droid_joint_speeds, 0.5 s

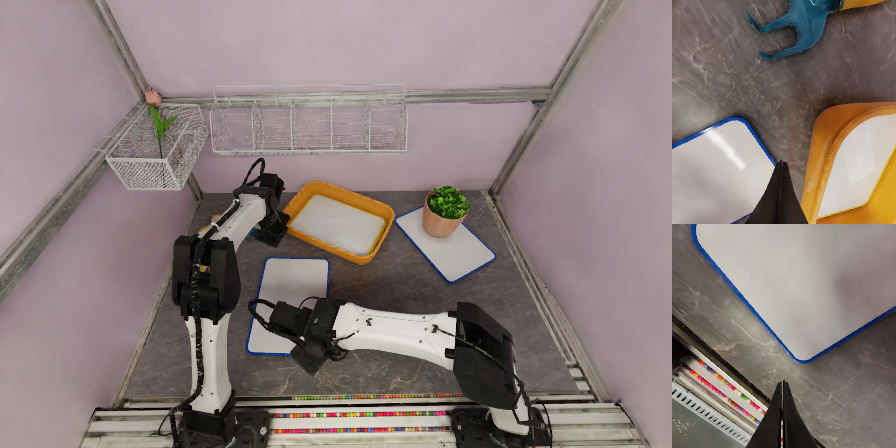R joints 71 121 95 -55 1 21, 146 110 68, 6 15 -99, 76 -65 -5, 0. L joints -10 127 108 -56 -1 -74, 483 230 83, 24 -3 -97, 87 -44 23, 0. Camera -45 56 793, 63 -1 -77, -1 -100 0

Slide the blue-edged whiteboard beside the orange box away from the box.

[0.02, 0.11, 0.11, -0.01, 0.00, 0.02, 1.00, 0.03, 0.06, 0.04, -0.01, 0.03, -0.08, 1.00]
